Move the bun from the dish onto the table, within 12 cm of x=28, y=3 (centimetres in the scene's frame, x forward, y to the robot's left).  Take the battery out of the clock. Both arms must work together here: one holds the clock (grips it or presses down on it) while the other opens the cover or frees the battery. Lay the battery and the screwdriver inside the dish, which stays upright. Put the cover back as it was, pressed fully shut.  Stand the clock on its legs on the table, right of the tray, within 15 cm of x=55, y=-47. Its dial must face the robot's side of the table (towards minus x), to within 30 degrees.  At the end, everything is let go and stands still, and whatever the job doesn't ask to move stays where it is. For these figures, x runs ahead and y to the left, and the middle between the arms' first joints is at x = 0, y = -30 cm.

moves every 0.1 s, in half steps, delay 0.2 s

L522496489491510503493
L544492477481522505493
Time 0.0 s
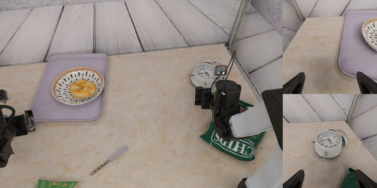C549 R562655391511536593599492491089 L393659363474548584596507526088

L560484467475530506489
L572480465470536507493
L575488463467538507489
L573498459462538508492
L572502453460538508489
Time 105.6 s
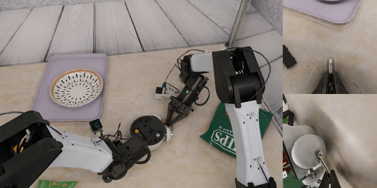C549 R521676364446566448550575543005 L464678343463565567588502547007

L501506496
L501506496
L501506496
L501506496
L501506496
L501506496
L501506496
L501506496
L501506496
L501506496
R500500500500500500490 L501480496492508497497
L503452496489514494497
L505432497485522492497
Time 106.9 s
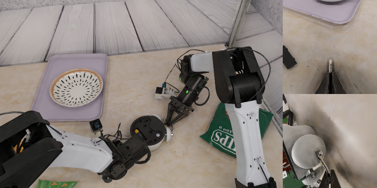C549 R521676364446566448550575543005 L464678343463564567589502546004

L510414500485526490497
L514426498483534493497
L515446496478540499497
L519464497475548502497
L522472499475552502497
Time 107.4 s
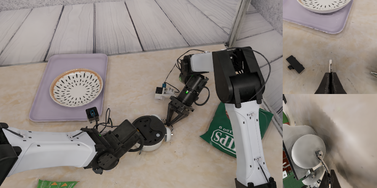C549 R521676364446566448550575543005 L463666344473570566594502535004

L528474502477556502497
L532474503480558501497
L536474504480558499497
L540468506482558497497
L543462509483560495497
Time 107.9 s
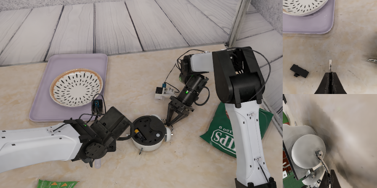C549 R521676364446566448550575543005 L464664345486579560599511507004

L545456511485560494497
L547452511485560494497
L545452509485560494497
L543452507485560494497
L542458505483560493497
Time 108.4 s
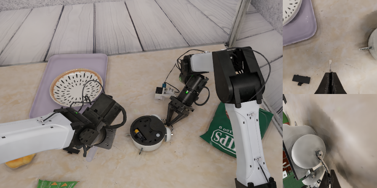C549 R521676364446566448550575543005 L466663346499586551597514478004

L540466502481560495497
L538472500480560497497
L537478498482560499497
L535478495482560501497
L535476497486560502497
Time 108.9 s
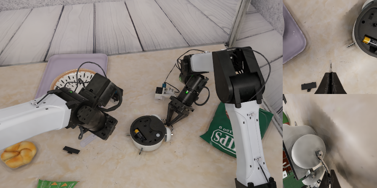C549 R521676364446566448550575543005 L470657349514592537583510445004

L535476499486558502497
L531478499487558504497
L529478498489558506497
L529480496493556507497
L527482496495556507497
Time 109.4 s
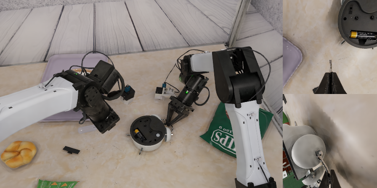C549 R521676364446566448550575543005 L473655350517595525563509423004

L527484496496556510497
L529484496496556510497
L531484497500556512497
L527486498502556512497
L529486498504556515497
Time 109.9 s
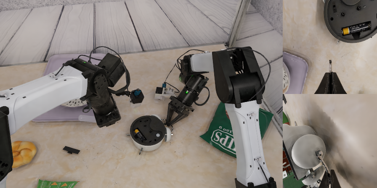C549 R521676364446566448550575543005 L475654352514598517535511407004

L529488498506556515497
L528488502506556515497
L526488500506556515497
L526488504505556517497
L526488502505554517497
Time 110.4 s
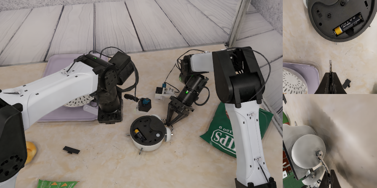C549 R521676364446566448550575543005 L477654354506599515499515401004

L526488502505554517497
L524490500505554517497
L524490502505556517497
L526490504505556517497
L528490504505554517497
